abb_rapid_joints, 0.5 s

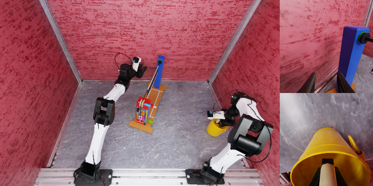R joints -30 101 79 -68 -1 -105, 277 -466 104, 0 0 -100, 97 -26 0, 18. L joints -16 147 128 20 30 -1, 662 27 246, 70 -72 1, -72 -70 1, 35. Camera -127 61 893, 64 -1 -77, 0 -100 1
T_ROB_R: MoveAbsJ [-30.0,100.9,79.1,-68.1,-0.9,-105.2], vmax, fine, tool0;
T_ROB_R: g_MoveTo 17.8;
T_ROB_L: MoveAbsJ [-16.0,146.6,127.5,19.9,29.6,-0.9], vmax, fine, tool0;
T_ROB_L: g_MoveTo 35.2;

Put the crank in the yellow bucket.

T_ROB_R: MoveAbsJ [-29.6,101.1,75.5,-63.3,-1.2,-104.8], vmax, fine, tool0;
T_ROB_R: g_MoveTo 0.0;
T_ROB_L: g_MoveTo 35.5;
